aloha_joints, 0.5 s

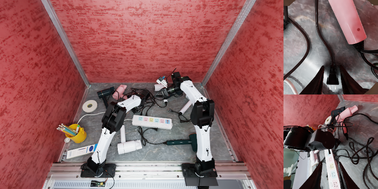R joints 11 134 124 -67 -61 -28, 450 -67 186, -6 87 -49, 70 -31 -64, 39. L joints -32 136 106 -53 -22 -72, 437 103 14, 29 27 -92, 65 -76 -2, 40. Camera -90 44 877, 62 0 -78, 0 -100 0
[-0.557, 2.379, 1.854, -0.932, -0.383, -1.251, 0.42, 0.186, 2.331, 2.159, -1.170, -1.063, -0.483, 0.40]

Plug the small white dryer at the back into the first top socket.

[-0.573, 2.349, 1.810, -0.933, -0.355, -1.282, 0.44, 0.186, 2.331, 2.159, -1.170, -1.063, -0.483, 0.41]
